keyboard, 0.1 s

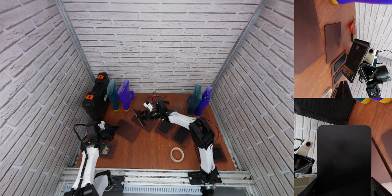R -41 784 464, -93 38 -1, 36 88 33, 73. L -196 753 369, 54 48 69, 21 -87 44, 0. Camera 936, 1 77 64, 100 -1 0

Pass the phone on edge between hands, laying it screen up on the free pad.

R> d2 f6 w4 i3 l3 x13 L> a8 f5 s7 k3 q2 j2
